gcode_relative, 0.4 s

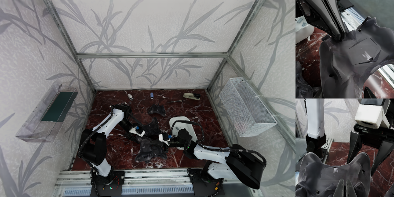R 151 30 190, 0 100 -8, 100 0 3, 2. L 189 105 165, -45 -64 -62, -83 56 3, 51. Camera -82 64 912, 62 -2 -79, -2 -100 0

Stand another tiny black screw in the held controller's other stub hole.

T1 G91 G1 X-0.2 Y-0.2 Z4.3 A0.1 B-0.1 C0.0 S0.0
T2 G91 G1 X0.0 Y0.0 Z0.0 A0.0 B0.0 C0.0 S12.1
